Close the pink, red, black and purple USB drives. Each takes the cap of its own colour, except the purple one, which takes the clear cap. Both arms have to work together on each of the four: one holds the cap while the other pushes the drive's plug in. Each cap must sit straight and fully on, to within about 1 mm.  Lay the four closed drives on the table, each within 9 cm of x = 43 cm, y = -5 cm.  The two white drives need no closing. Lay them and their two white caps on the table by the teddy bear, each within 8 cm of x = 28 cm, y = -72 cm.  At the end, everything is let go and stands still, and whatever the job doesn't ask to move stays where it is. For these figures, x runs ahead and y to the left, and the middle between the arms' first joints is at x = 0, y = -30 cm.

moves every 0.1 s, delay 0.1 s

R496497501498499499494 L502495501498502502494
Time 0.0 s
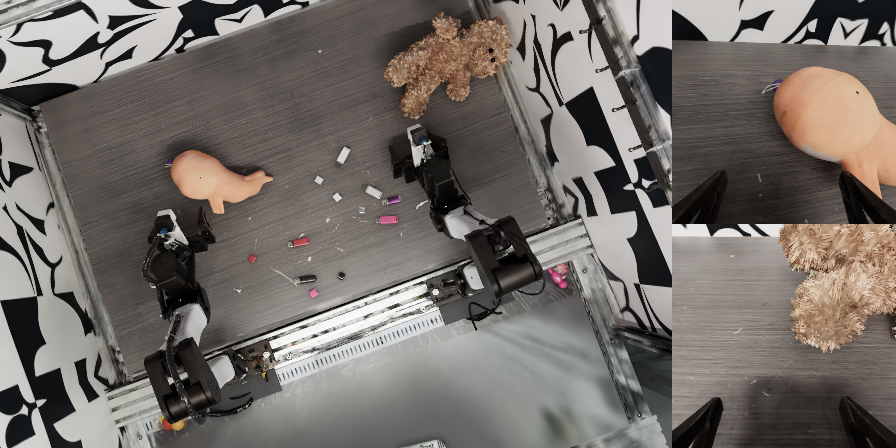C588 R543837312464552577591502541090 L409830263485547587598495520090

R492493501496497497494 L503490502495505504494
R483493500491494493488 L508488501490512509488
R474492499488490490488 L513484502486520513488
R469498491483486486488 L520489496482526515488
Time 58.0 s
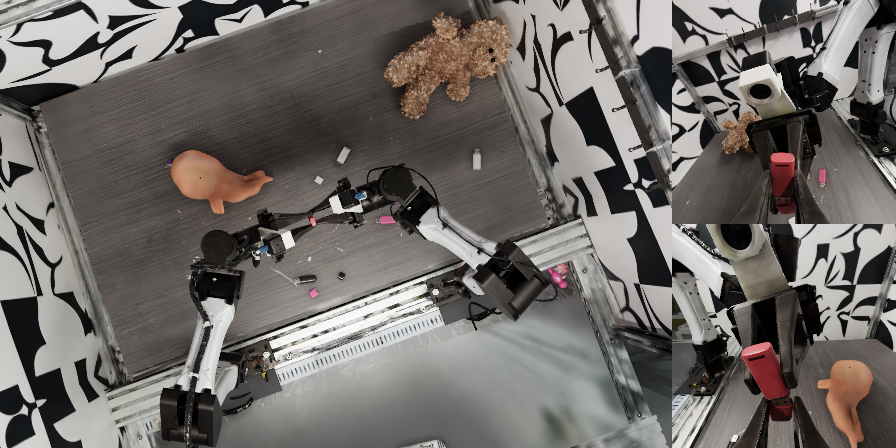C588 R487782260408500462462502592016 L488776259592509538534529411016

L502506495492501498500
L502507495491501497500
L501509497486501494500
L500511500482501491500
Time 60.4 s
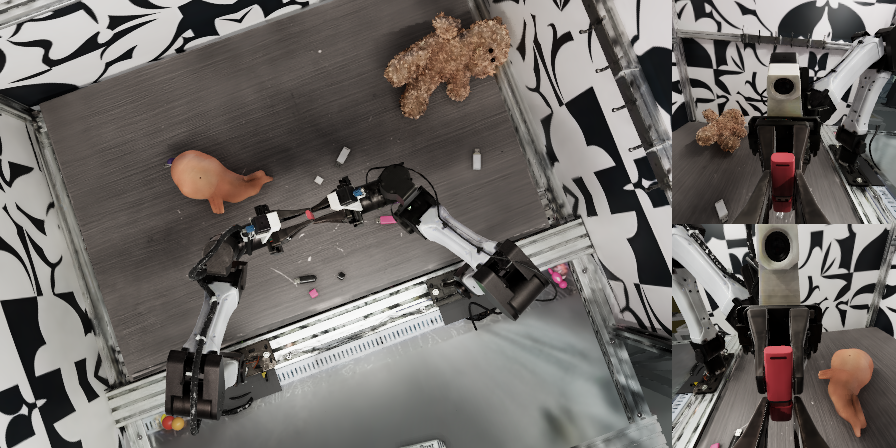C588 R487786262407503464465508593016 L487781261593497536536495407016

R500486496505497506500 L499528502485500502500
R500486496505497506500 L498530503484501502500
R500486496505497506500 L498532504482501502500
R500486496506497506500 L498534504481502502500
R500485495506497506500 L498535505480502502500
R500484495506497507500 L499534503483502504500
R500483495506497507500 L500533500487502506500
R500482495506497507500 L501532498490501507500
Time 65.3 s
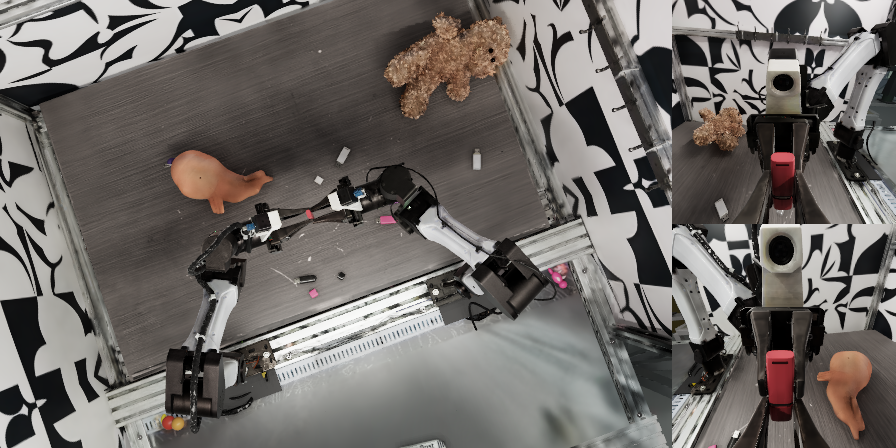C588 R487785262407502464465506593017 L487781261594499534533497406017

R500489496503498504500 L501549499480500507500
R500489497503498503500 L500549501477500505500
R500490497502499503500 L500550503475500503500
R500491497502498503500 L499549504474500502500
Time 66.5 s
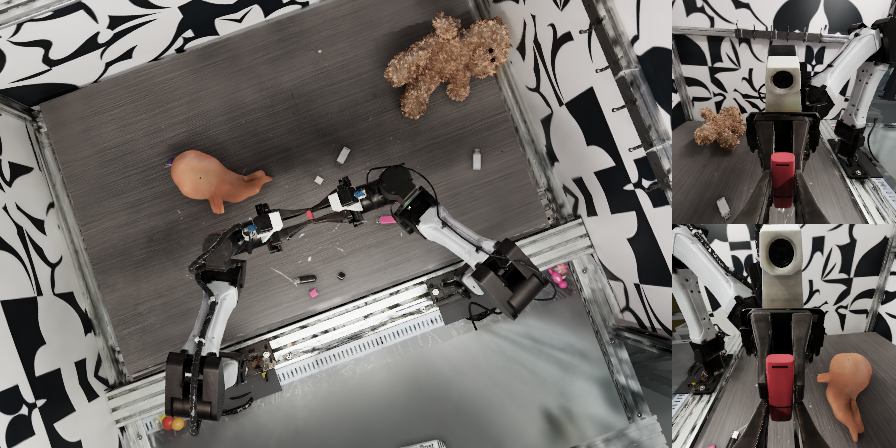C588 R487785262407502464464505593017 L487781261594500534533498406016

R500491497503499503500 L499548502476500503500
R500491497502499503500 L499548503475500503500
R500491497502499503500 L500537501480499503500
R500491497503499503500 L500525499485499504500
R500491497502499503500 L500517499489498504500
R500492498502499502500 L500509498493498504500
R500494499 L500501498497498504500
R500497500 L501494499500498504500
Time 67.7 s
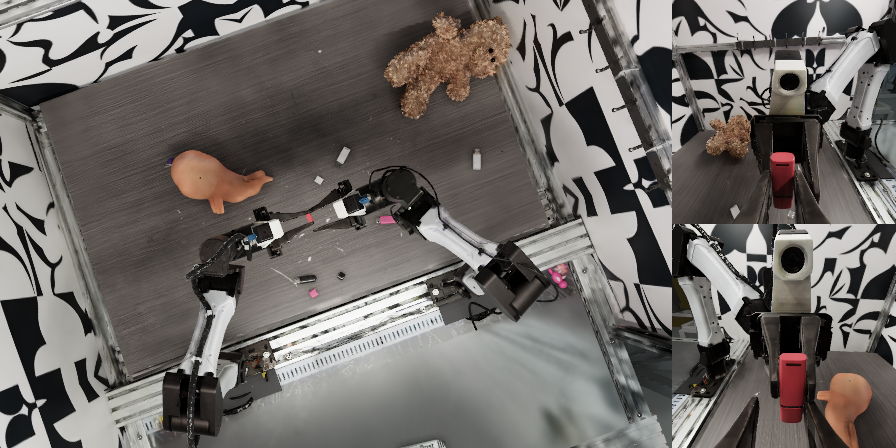C588 R488778259409496459459494591033 L487775259593500536536508407017

R497516508493504493500 L500514502491500501500
R497516508493505493500 L500514502491500501500
R504516511494504493500 L500514502491500501500
R511516513494504493500 L500514502491500501500
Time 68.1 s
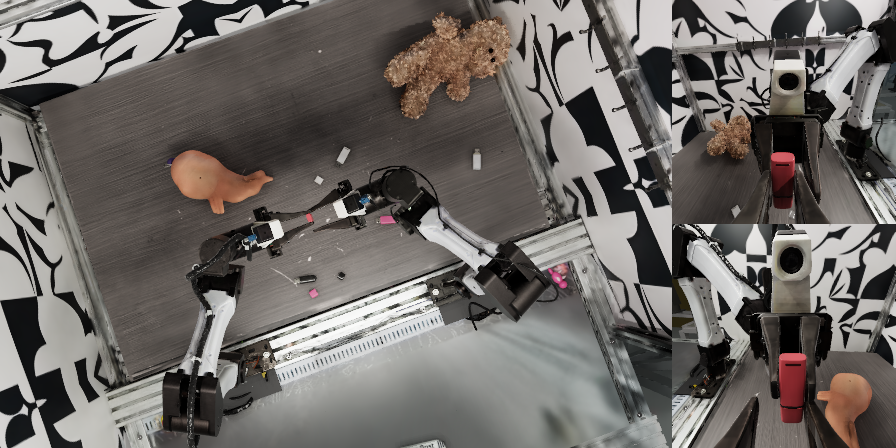C588 R488778259409496459459495591033 L487775259593500536536509407016

R525517518494504493500 L500514502491500501500
R537517523494505493500 L499514502491499502500
R523522528488509489508 L487510497487497501500
R502541529476511481508 L477497490488496500500
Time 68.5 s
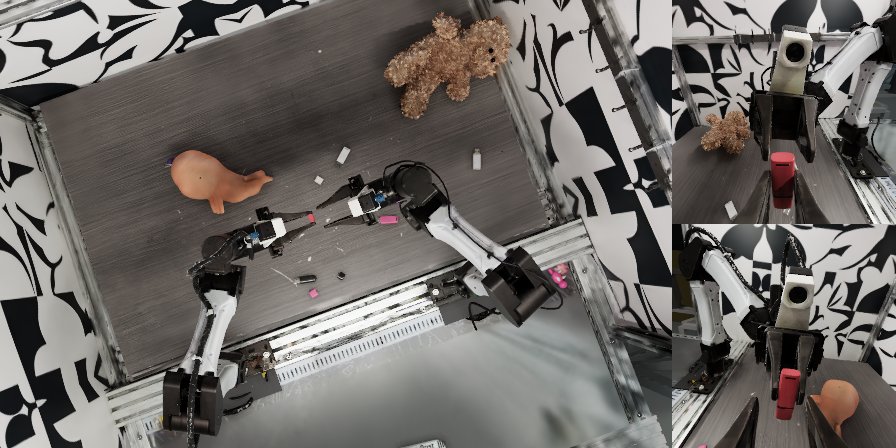C588 R495771261410493458459482590035 L488778259594503535535502406017

R478566538460515469500 L466484492485491497500
R467580548451520462500 L458476496480486494500
R464592553447526456500 L460483503474484492500
R468603553446529452500 L463493510469483490500
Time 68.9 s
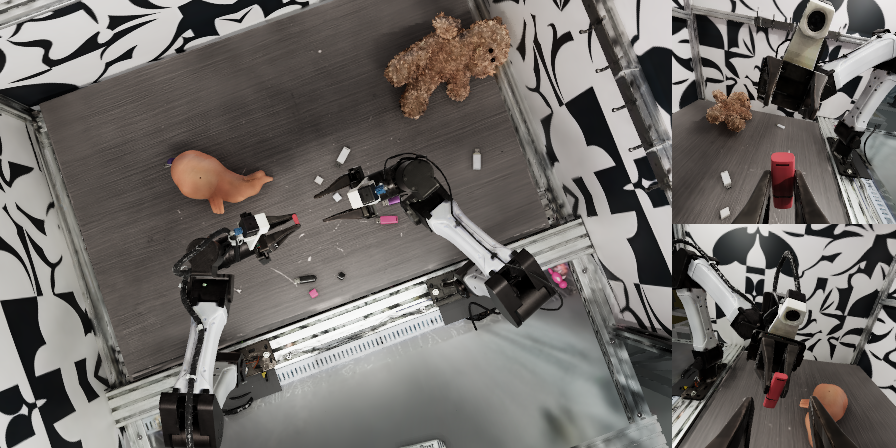C588 R491767266408494462462489592041 L479778257590508543544482412016

R475614548448530448500 L466498516468481489500
R482622543450530446500 L465495519469479489500
R492630536452530443500 L465492519471478490500
R501635529455529441500 L464492519472477490500
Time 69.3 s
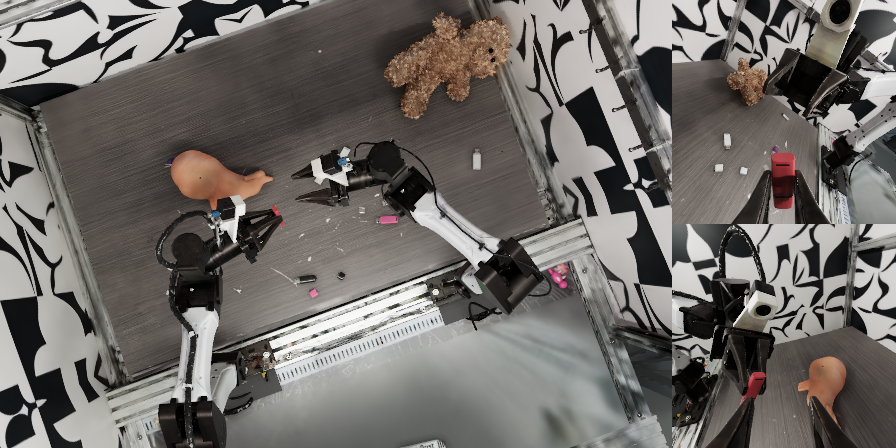C588 R479775276403507478480520596041 L469783261582518554554447435016

R512638521458529439500 L463495518473476490500
R521639513461528437500 L462499518472476489500
R534639505464526436500 L462502517473475489500
R544637499467525434500 L461504517473475489500
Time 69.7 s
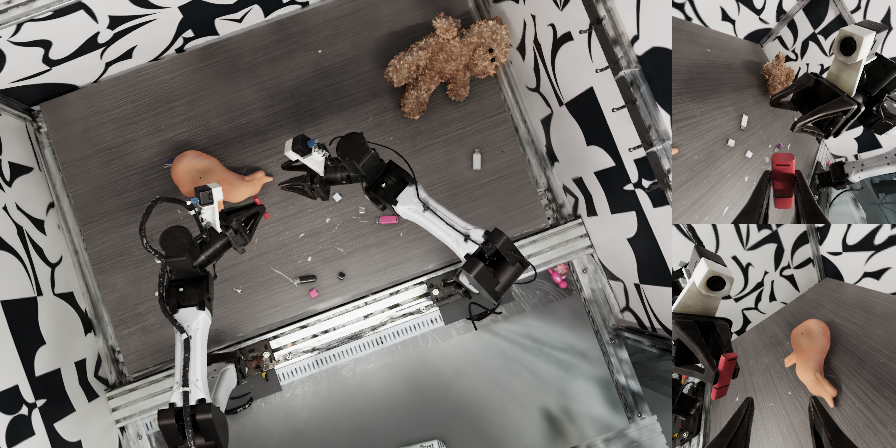C588 R471788283406533493508542590041 L460787265572529563558425469017

R556634493470524432500 L461506515473474489500
R566629488473522431500 L460506514473474489500
R577622482476520430500 L460507512473473490500
R587616479479519428500 L460508510474473490500
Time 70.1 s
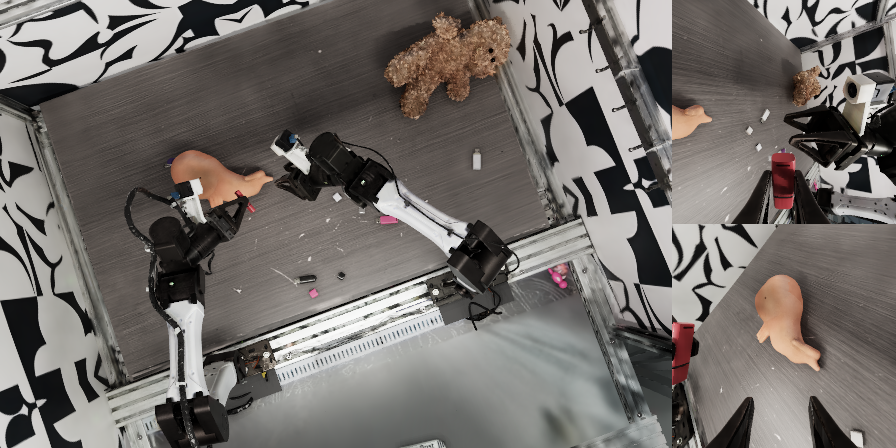C588 R470803284422562501537545581041 L451793269560543567551414509017

R596608476482516427500 L460510507474472491500
R602599473484514426500 L459511505474471491500
R604592473486512430500 L459511503474471492500
R604585473487510435500 L459511501475470492500
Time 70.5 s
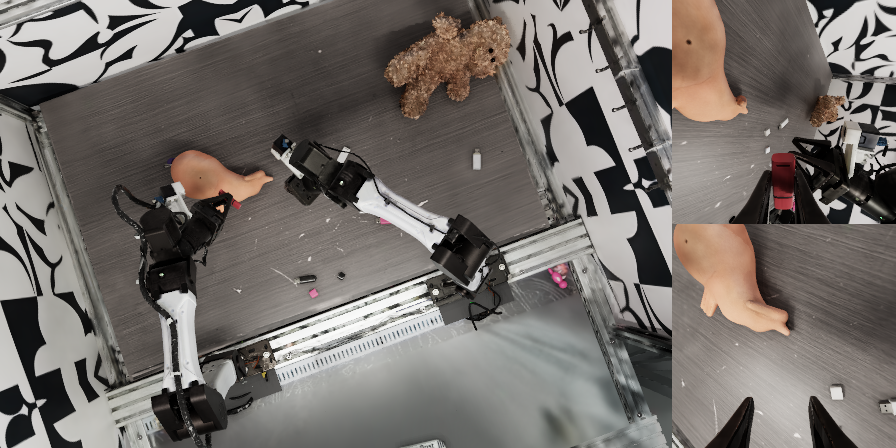C588 R476817283449586506560530574041 L441800270548559565535419547017

R597572475487508445500 L459511498475469493500
R588559478487506453500 L459512496475469494500
R579549480488505460500 L459512495475469495500
R573545480488504463500 L459513493475468495500
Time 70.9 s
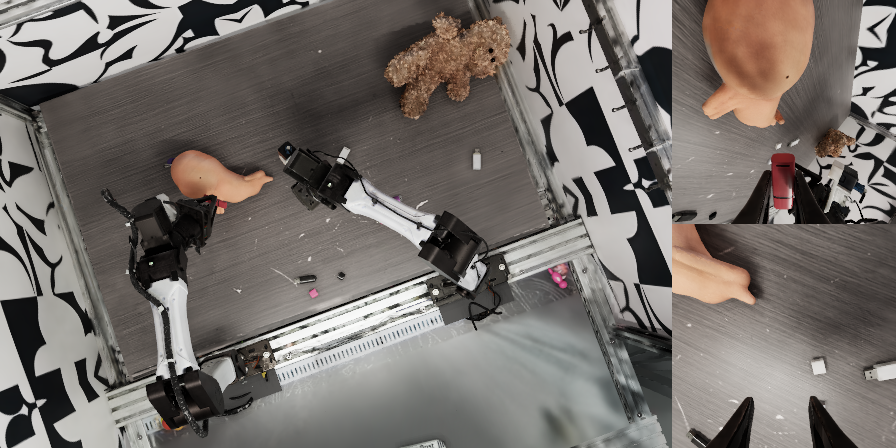C588 R483825282468594508569518571041 L432808269536573557512435575017

R572545479487504464500 L459514490474468496500
R571545479487503465500 L459514488474467497500
R571545479487503465500 L459514487474467499500
R570545479487503465500 L460515486474467500500
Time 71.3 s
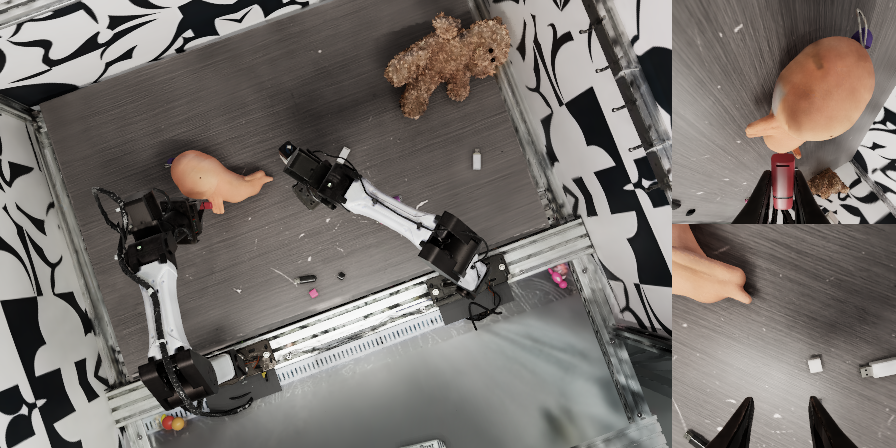C588 R483825282469595509569516570041 L422816267526586543485460590017

R570545479487503465500 L459516486473467501500
R570545478487503465500 L459518486473466503500
R570545478487503465500 L458525492473467504500
R570545478487503465500 L458530498473468506500
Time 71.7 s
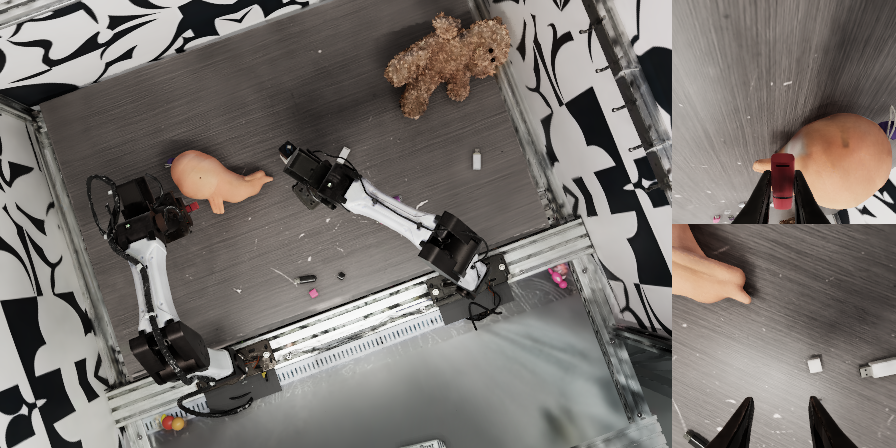C588 R483825282469595509569516570041 L412824266517596524457485589017

R570545478487503465500 L465530506480475505500
R570545478487503465500 L473526511486482505500
R568542478487503467500 L482510505493488504500
R563533478487503471500 L486497502497492504500
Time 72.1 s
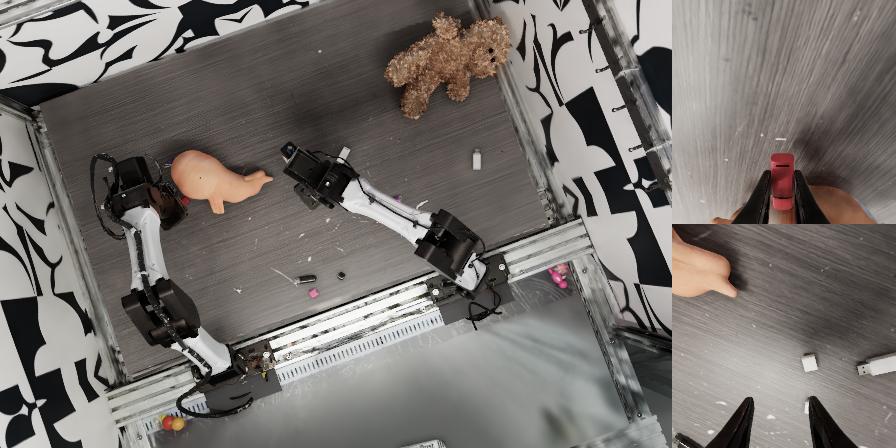C588 R486830282476597508571512570041 L404838270511599506440502580017

R553519478488502476500 L489489499499495503500
R545510481490502481500 L491488499500497503500
R543509481490501482500 L491488499500497502500
R542508481490501482500 L492489498500497502500
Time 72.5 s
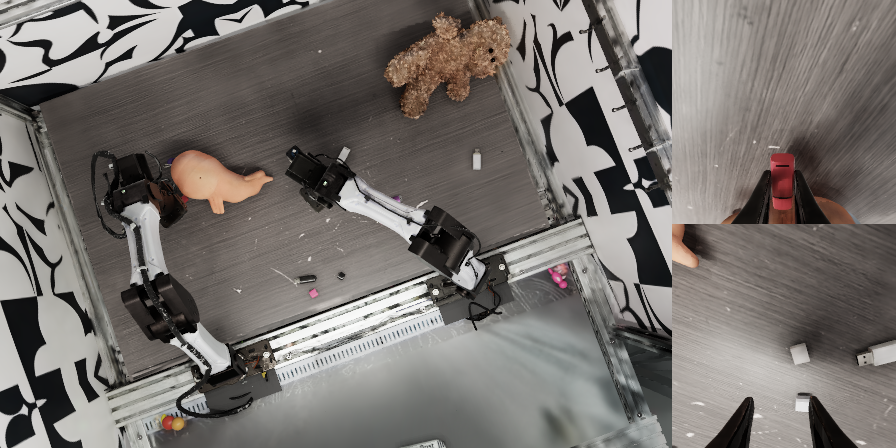C588 R490834281483598507572508569041 L403839270510599505437502578016

R542508481490501482500 L491489498500498502500
R542508481490501482500 L492489499
R542508481490501482500 L492489499
R542508481490501482500 L492489499
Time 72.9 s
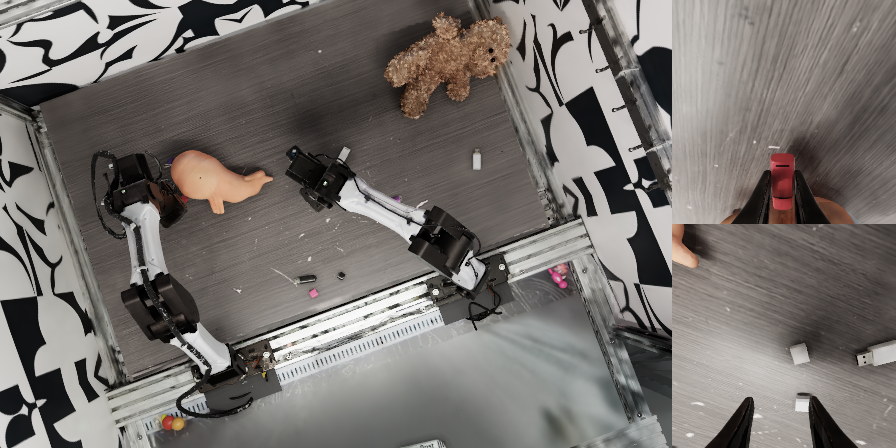C588 R490834281483598507572508569041 L403839270510599505437502577016

R540508481490501483500 L491489498500498502500
R536507482491501484500 L491489498500498502500
R531506482492501486500 L493490499
R528505483492500488500 L494491499
